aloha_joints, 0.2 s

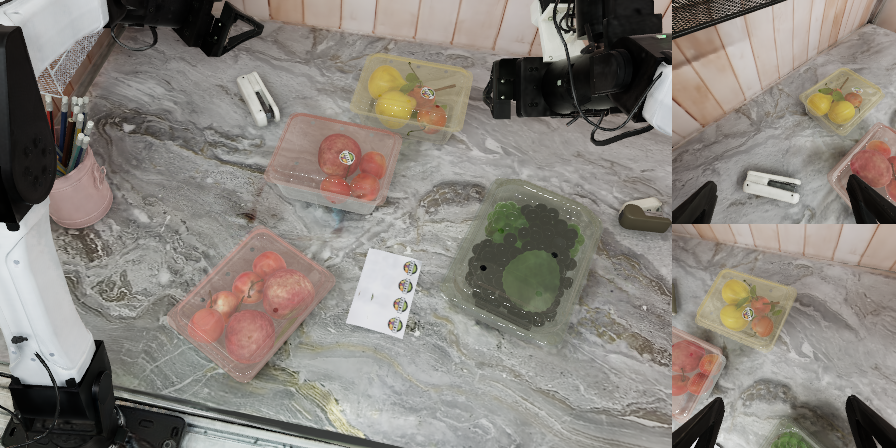R joints 20 105 88 -32 -5 4, 464 -128 187, 58 30 -76, 33 -94 -12, 93. L joints 8 111 90 -22 41 30, 521 263 210, 63 -58 -51, -67 -74 1, 92. Camera -111 6 720, 53 10 -84, 19 -98 1
[0.139, 1.935, 1.576, -0.390, 0.723, 0.531, 0.99, 0.343, 1.826, 1.534, -0.561, -0.090, 0.065, 1.00]

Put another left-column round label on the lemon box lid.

done
